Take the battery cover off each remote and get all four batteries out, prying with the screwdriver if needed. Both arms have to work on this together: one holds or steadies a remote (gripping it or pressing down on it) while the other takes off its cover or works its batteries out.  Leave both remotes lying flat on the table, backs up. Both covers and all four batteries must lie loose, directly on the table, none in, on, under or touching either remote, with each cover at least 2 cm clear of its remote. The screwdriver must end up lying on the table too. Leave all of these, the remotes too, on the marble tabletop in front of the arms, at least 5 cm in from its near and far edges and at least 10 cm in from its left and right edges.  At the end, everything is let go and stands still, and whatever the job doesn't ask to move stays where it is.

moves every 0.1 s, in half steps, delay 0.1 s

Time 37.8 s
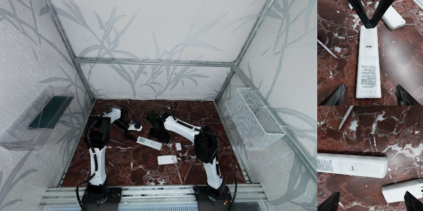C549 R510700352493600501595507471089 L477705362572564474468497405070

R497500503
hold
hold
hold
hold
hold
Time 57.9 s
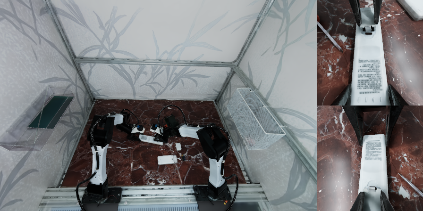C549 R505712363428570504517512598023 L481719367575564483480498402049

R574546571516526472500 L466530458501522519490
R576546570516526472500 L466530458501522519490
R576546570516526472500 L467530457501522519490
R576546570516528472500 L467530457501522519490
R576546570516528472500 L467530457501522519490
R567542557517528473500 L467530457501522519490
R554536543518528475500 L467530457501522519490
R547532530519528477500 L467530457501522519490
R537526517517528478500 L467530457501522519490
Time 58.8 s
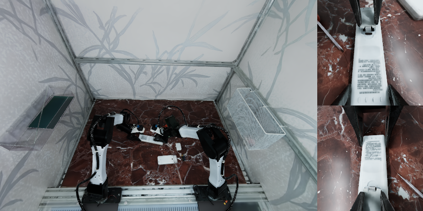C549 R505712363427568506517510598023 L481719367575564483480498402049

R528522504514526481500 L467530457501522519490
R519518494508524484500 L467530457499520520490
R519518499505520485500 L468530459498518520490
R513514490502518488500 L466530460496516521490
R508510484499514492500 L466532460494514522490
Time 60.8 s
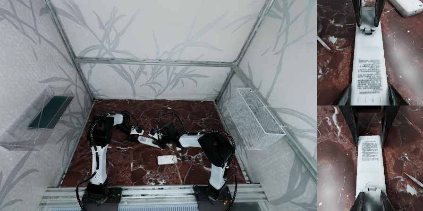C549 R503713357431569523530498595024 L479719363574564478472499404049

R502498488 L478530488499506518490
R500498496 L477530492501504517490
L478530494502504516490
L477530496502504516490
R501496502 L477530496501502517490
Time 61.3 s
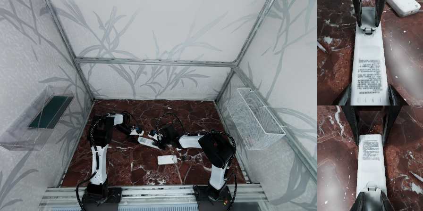C549 R503713356432570522530500595024 L479719362573564476471498404049

R501496502 L477528496501502517490
R501496502 L477530496501502517490
R501496502 L477530496502502516490
R499496503 L477528496502502516490
R499496503 L477528496502502516490
R499496503 L477530496502502516490
R500496504 L477530496502502516490
R500496504 L477528496502502516490
R500496504 L477528496502502516490
R499496503 L478530498502502516490
R499496503 L477530496502502516490
L477528496502502516490
R499496503 L478528498502502516490
R498494501503500507500 L478528498502502516490
R500490500504500516500 L478528498502502516490
R500488500506500521500 L478528498502502516490
R501488502507500523500 L478528498502502516490
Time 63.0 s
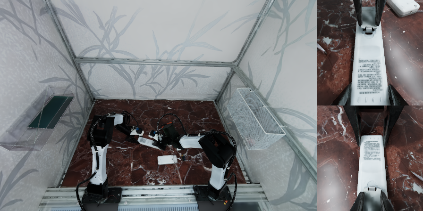C549 R503713355429568521529500596024 L480719361573564476470498405049

R496490506505502517500 L476530499503502518490
R492492507503502512500 L476530499503502518490
R485492511503504507500 L476528499503502518490
R479492511503502507500 L476528499503502518490
R477490514503504507500 L476528499503502518490
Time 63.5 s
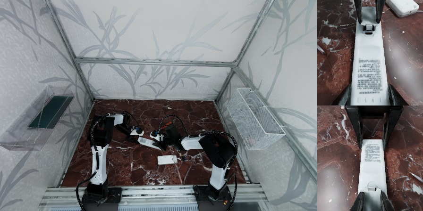C549 R503712354425563522529501596024 L480719361573564476470498405049

R473488518503504507500 L477528501503502518490
R467488520503502507500 L476530499502502516490
R463486520505502507500 L477528501502502516490
R461486520507502506500 L477528501503502518490
R473498518506502504500 L476528499503502518490
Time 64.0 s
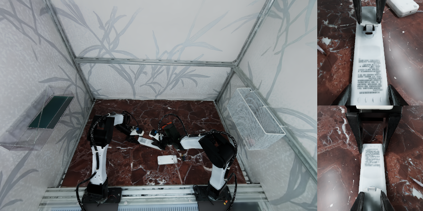C549 R500710355424562521529502596024 L480719361573564476470498405049

R485508517 L476528499502502516490
R492512516 L477528501502502516490
R492512516 L477528501503502518490
R492512516 L476528499503502518490
R492510516503506501500 L476528499502502516490
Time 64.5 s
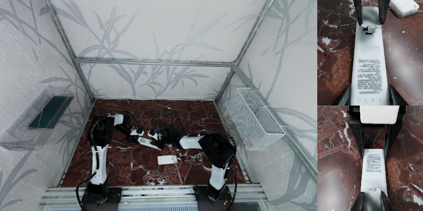C549 R499709355424561521528502596024 L480719361573564476470498405049

R493502514504504500500 L477528501502502516490
R495496513505504502500 L477528501502502516490
R497494508 L476528499503502518490
R500498504 L477528501503502518490
L477528501502502516490
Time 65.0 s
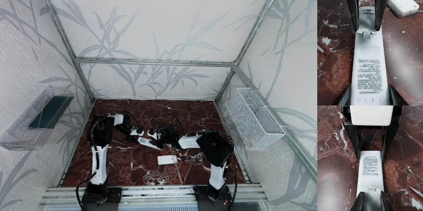C549 R498710357423560524530500595024 L480719361573564476470498405049

R502504499 L476528499502502516490
R501504497 L477528501503502518490
R501504497 L477528501503502518490
R501504497 L476528499502502516490
R501504497 L476528499502502516490
R501502497 L476528499502502516490
L477528501502502516490
L477528501502502516490
R511482506 L477528501503502518490
R521462515 L476528499502502516490
R555464545495500487500 L476528499502502516490
R582464574495498476500 L476528499502502516490
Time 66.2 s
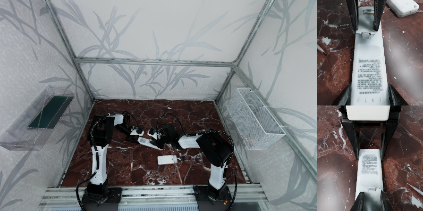C549 R499710358425562523531501595024 L480719361573564476470498405049

R590494578494496474500 L477528501502502516490
R587534553492492475500 L476528499502502516490
R561572507485490480500 L477528501503502518490
R539588484483488485500 L477528501502502516490
R520562481489490494500 L477528501502502516490
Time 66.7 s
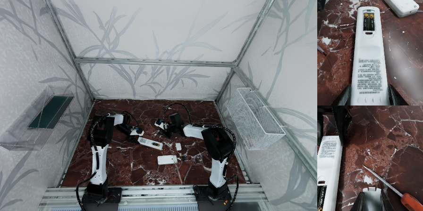C549 R513711374434570526534498594024 L480719361573564476470498405049

R512538487496490500500 L477528501502502516490
R507522491498492501500 L476528499502502516490
R507520491498494501500 L477528501502502516490
R508516488 L476528499502502516490
R508512488 L476528499503502518490
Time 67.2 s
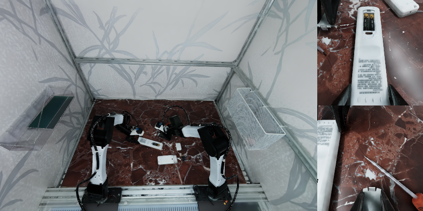C549 R514717374434572522531499595024 L480719361573564476470498405049

R508510488 L477528501503502518490
R508510488494496502500 L476528499502502516490
R508510488494496502500 L477528501502502516490
R508510488494496502500 L477528501502502516490
R508510488 L477528501502502516490
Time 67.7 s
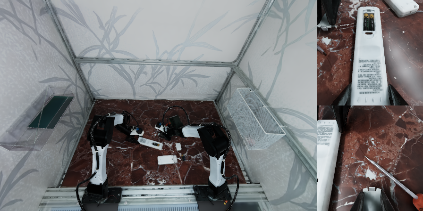C549 R514717373434572522531499595024 L480719361573564476470498405049

R504508490 L477528501503502518490
R501504493 L477528501502502516490
L476528499502502516490
L477528501502502516490
L476528499502502516490
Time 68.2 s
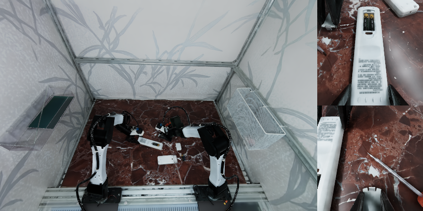C549 R514718372433571520529501596024 L480719361573564476470498405049

L476528499502502516490
R502502499499502498514 L477528501502502516490
R502502499499502498511 L476528499502502516490
R502502499499502498507 L477528501503502518490
L476528499502502516490
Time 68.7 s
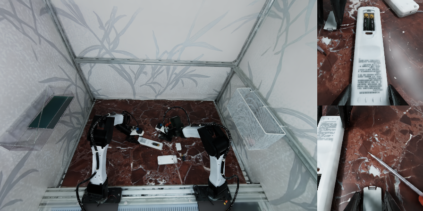C549 R515718372433572520529501596035 L480719361573564476470498405049

L477528501502502516490
L477528501502502516490
R501484502 L477528501502502516490
R501468502 L476528499502502516490
R498444496 L477528501502502516490
R493418494502504499500 L476528499502502516490
R487406488492528497540 L477528501502502516490
R481410480482550492540 L476528499502502516490
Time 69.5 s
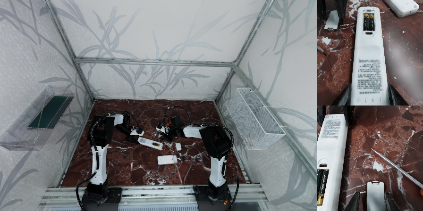C549 R516715370435574518531504595044 L480719361573564476470498405049

R478434472469568489528 L476528499502502516490
R487456473460582486507 L477528501503502518490
R497472482457592485500 L477528501503502518490
R502474484456596483500 L476528499502502516490
R502474484459598484500 L477528501502502516490
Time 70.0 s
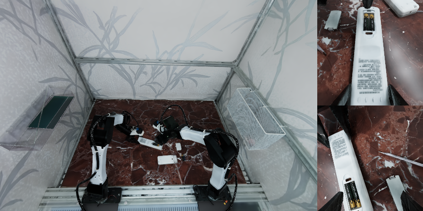C549 R511709362451584523564517575080 L480719361573564476470498405049

R502476484459598484500 L477528501502502516490
R504490479458598481500 L477528501502502516490
R507506475454598478500 L476528499502502516490
R511518468452598477500 L476528499502502516490
R515518463452596477500 L476528499502502516490
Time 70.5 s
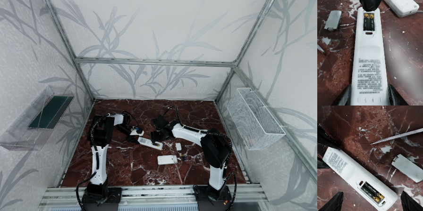C549 R508706359472594521594523525080 L480719361573564476470498405049

R516516465457586479500 L477528501502502516490
R515512468462576481500 L477528501502502516490
R515512472471560482500 L476528499502502516490
R512510476477548486500 L477528501502502516490
R509510479485534489500 L477528501502502516490
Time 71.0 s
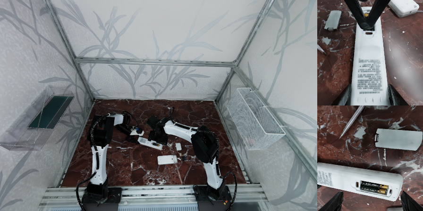C549 R508711354488599506596513475080 L480719361573564476470498405049

R504510483488524492500 L476528499502502516490
R501504487493514494500 L476528499502502516490
R499498492496508495500 L476528499502502516490
R499492492 L476528499502502516490
R498492494 L477528501502502516490
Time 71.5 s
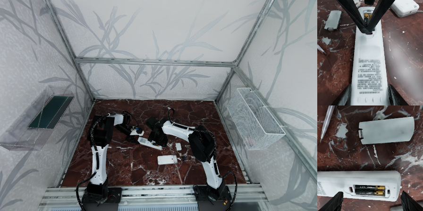C549 R509713353491600503592509462080 L480719361573564476470498405049

R498492494 L476528499502502516490
R498492494 L476528499502502516490
R500494496 L476528499502502516490
R503498497 L477528501502502516490
R504500500 L477528501502502516490
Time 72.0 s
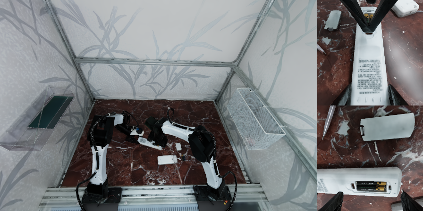C549 R508712352491600502592509462080 L480719361573564476470498405049

L476528499502502516490
L476528499502502516490
L477528501502502516490
R506502500 L477528501502502516490
R512502497 L477528501503502518490
R515504494500498500500 L476528499502502516490
R513504495 L476528499502502516490
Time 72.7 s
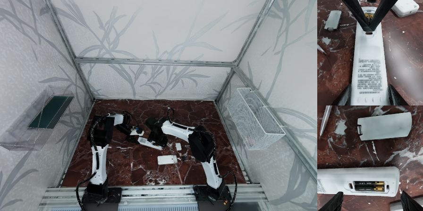C549 R509713352493600501592507462080 L480719361573564476470498405049

R510498498 L477528501502502516490
R504494500 L477528501502502516490
R504494500 L476528499502502516490
R504494500 L476528499503502518490
R504494500 L477528501502502516490
R503490501 L477528501502502516490
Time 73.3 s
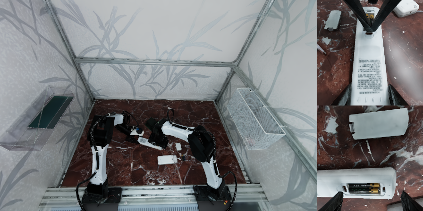C549 R510714351494600500592506462080 L480719361573564476470498405049

R499486503 L477528501502502516490
R497486503 L477528501502502516490
R499490503 L477528501502502516490
L477528501502502516490
L476528499502502516490
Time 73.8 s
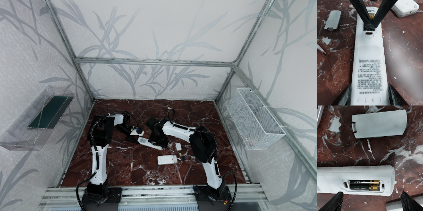C549 R510713351493600501593507463080 L480719361573564476470498405049

L476528499502502516490
L477528501502502516490
L476528499502502516490
R500508500 L476528499502502516490
R500514500 L477528501502502516490
R500514500 L477528501502502516490
R500514500 L477528501502502516490
R498514501 L477528501502502516490
R500514500 L476528499502502516490
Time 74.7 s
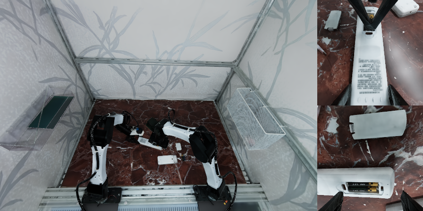C549 R510714351493600501592507463080 L480719361573564476470498405049

R500514500 L476528499502502516490
R499516498 L477528501502502516490
R499516498 L476528499502502516490
R499516498 L477528501502502516490
R499520498 L476528499502502516490
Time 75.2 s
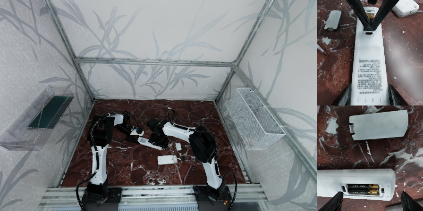C549 R510714351492600502592508463080 L480719361573564476470498405049

R499524498 L476528499502502516490
R499522498 L476528499502502516490
R501520497 L477528501502502516490
R501520497 L476528499503502518490
R501520497 L476528499502502516490
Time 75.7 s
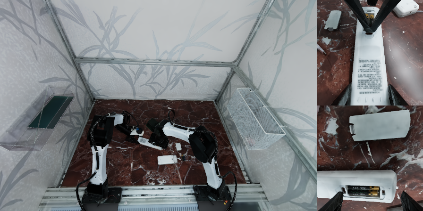C549 R510715351492600502592509463080 L480719361573564476470498405049

R501518497 L476528499502502516490
R501518497 L477528501502502516490
R501518497 L476528499502502516490
R501516497 L477528501502502516490
R501512497 L477528501502502516490
R501508497 L477528501502502516490
R499508498 L477528501502502516490
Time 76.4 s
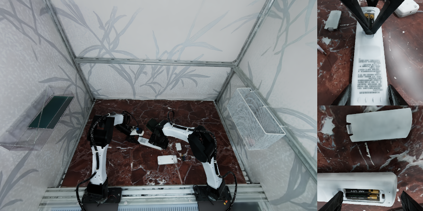C549 R510716351492600502592508463080 L480719361573564476470498405049

R499508498 L476528499502502516490
R499506498 L476528499502502516490
R499506498499500498495 L477528501502502516490
R499506498499500498495 L477528501502502516490
R501506497499500498490 L476528499502502516490
R504506498499500498490 L477528501502502516490
R506506498498500496490 L477528501502502516490
R505508496498500496490 L477528501502502516490
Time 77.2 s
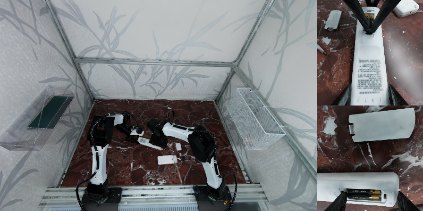C549 R510716351491600502592509463068 L480719361573564476470498405049

R503508497499500498490 L476528499502502516490
R503508497501500497495 L476528499502502516490
R503508497501500497495 L476528499502502516490
R508512494500500500495 L476528499502502516490
R518514491500500504505 L477528501502502516490
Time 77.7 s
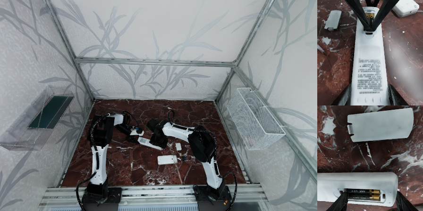C549 R510716351491600501592508463066 L480719361573564476470498405049

R515512489502500510500 L476528499502502516490
R515510489501500513500 L476528499502502516490
R512510493502500514500 L477528501502502516490
R510508494502500514500 L476528499502502516490
R510504494502500516500 L476528499502502516490
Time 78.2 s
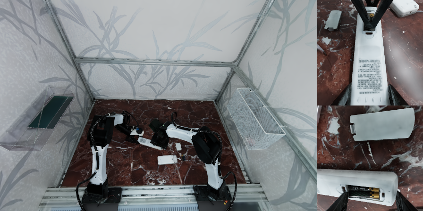C549 R510715351482598505591519463066 L480719361573564476470498405049

R508502494504500516500 L476528499502502516490
R507498495505500517500 L477528501502502516490
R496486502507500523505 L476528499502502516490
R492478506509498518500 L476528499502502516490
R493476505507498512500 L476528499502502516490
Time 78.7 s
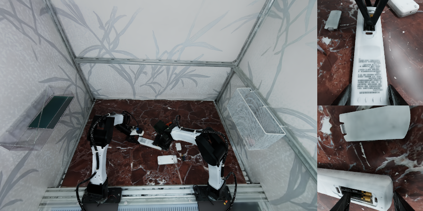C549 R512717350472596506588528463058 L480719361573564476470498405049

R495476504506498508500 L476528499502502516490
R495476504505498507514 L477528501502502516490
R495476504507498506500 L477528501502502516490
R495476504507498506494 L476528499502502516490
R500480500505500502490 L477528501502502516490
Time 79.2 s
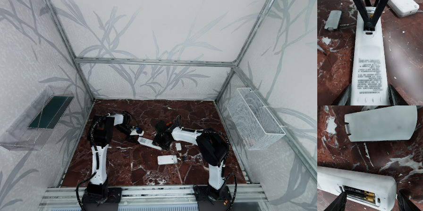C549 R511717350469595507588531463068 L480719361573564476470498405049

R497478503506500504492 L476528499502502516490
R494480507506500504500 L477528501502502516490
R498488505 L477528501502502516490
R495494504 L476528499502502516490
R497498503 L476528499502502516490
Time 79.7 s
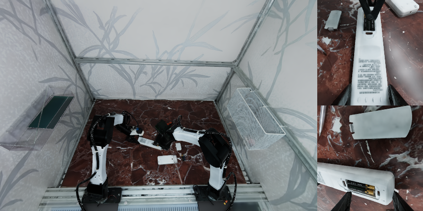C549 R512715350468594508587533464058 L480719361573564476470497405049

R497500503 L476528499502502516490
R497500503 L476528499502502516490
R497500503 L477528501502502516490
L476528499502502516490
L476528499502502516490
L476528499502502516490
L476528499502502516490
L477528501502502516490
L477528501502502516490
L476528499502502516490
L476528499502502516490
L476528499502502516490
L477528501502502516490
R499500503500500500509 L476528499502502516490
R499500503500500500509 L476528499502502516490
R500500500500500500505 L476528499502502516490
R503502497 L476528499502502516490
R503502497 L476528499502502516490
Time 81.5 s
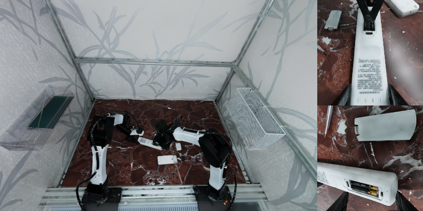C549 R511714351467594510587534464066 L480719361573564476470497405049

R503502497 L476528499502502516490
R501478497 L477528501502502516490
R501454497 L476528499502502516490
R500444496492500480515 L476528499502502516490
R500440496487500464515 L476528499502502516490
R506476489484500455508 L477528501502502516490
R522536469474502448500 L477528501502502516490
R545576456471504451500 L476528499502502516490
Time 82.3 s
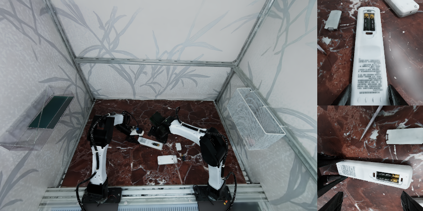C549 R505702356474596512590529466080 L480719361573564476470497405049

R546572460476504462500 L476528499502502516490
R534540471486504476500 L476528499502502516490
R522520480491504484500 L476528499502502516490
R518516482490504487500 L477528501502502516490
R516516481491504489500 L476528499502502516490
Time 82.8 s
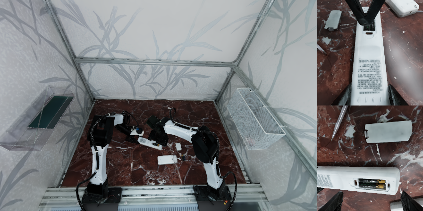C549 R509710353488599505592513464080 L480719361573564476470497405049

R516516481491502489500 L476528499502502516490
R514516481491502489500 L476528499502502516490
R513514484492502490500 L476528499502502516490
R508508488493502494500 L477528501502502516490
R504502494 L476528499502502516490
